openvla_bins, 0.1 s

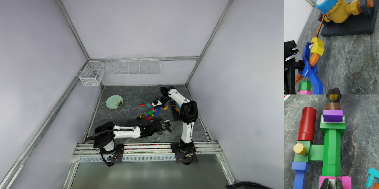R 120 133 840, -66 68 32, -50 -71 50, 8. L 161 214 758, 60 -27 75, 33 94 7, 0. Camera 889, -1 -62 -78

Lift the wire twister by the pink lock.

128 128 128 128 128 128 0 128 128 128 128 128 128 0
